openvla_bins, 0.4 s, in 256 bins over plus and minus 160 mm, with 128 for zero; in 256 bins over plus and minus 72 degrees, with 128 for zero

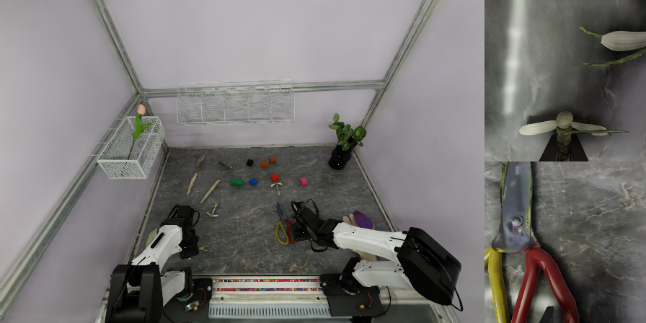R 245 297 870, -11 24 96, 99 -9 13, 30. L -208 373 836, 4 65 76, -26 -72 64, 10. Camera 880, -4 -66 -75

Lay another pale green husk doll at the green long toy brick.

128 128 128 128 128 128 82 127 113 114 134 128 128 13
